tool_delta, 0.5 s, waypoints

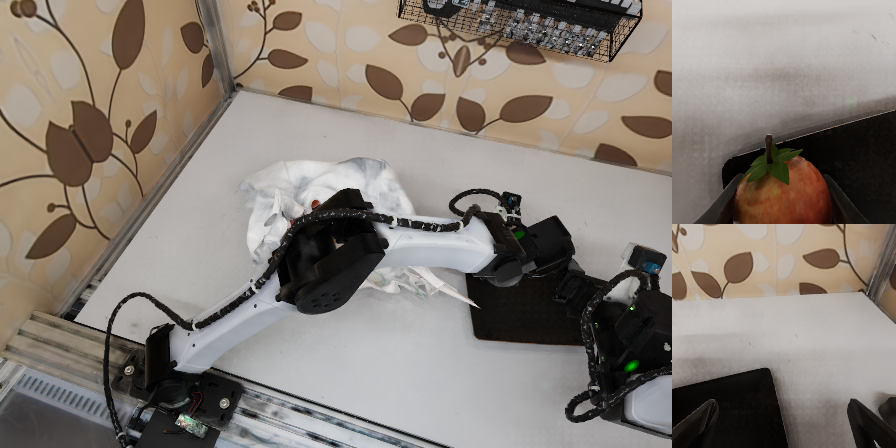R 435 617 361, 29 27 92, 95 6 -31, 93. L 280 680 438, 20 77 61, 94 2 -34, 50. Camera 710, 0 80 60, 100 0 0

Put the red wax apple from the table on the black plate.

R500500500 L501499495501499500519
